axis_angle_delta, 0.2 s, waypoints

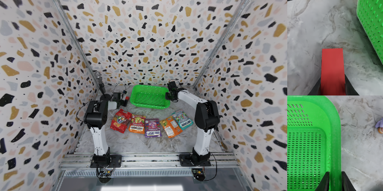R 492 -202 98, 49 -7 -87, -14 -99 0, 18. L 511 229 21, 67 -28 -69, -38 -92 1, 29. Camera -57 64 791, 64 -2 -77, -1 -100 2

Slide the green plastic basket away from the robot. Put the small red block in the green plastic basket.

right position: 2.7 -1.1 -0.4; rotation: -0.12 0.13 0.98 4.1; gripper: 0.0
left position: -0.1 0.1 -0.1; rotation: 0.05 0.85 0.52 0.5; gripper: 0.0
